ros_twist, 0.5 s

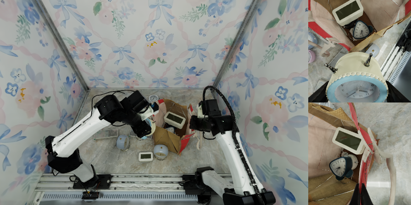R 242 -255 247, 47 17 -86, -10 -96 -25, 3. L 196 4 312, 21 -38 -90, -85 -52 2, 81. Camera -120 -42 884, 63 0 -78, 0 -100 0

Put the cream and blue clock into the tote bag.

right_twist: {linear: {x: 0.000, y: 0.000, z: 0.000}, angular: {x: 0.00, y: 0.00, z: 0.00}}
right_gripper: {position: 0.000}
left_twist: {linear: {x: 0.068, y: -0.122, z: 0.030}, angular: {x: -0.37, y: 0.05, z: 0.36}}
left_gripper: {position: 0.040}
